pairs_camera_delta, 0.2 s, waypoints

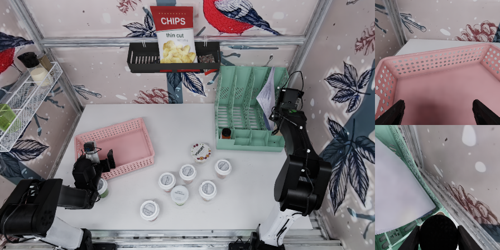R 418 -28 882, 48 0 88, 77 48 -42, 42. L -381 123 911, -13 -55 83, 99 -8 10, 85. Camera 875, -1 -64 -76

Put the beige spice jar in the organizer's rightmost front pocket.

R: position x=+0 y=+32 z=+38 rotation rx=+0.1 ry=-0.1 rz=+0.3 grip=-4 | L: position x=+0 y=+0 z=+0
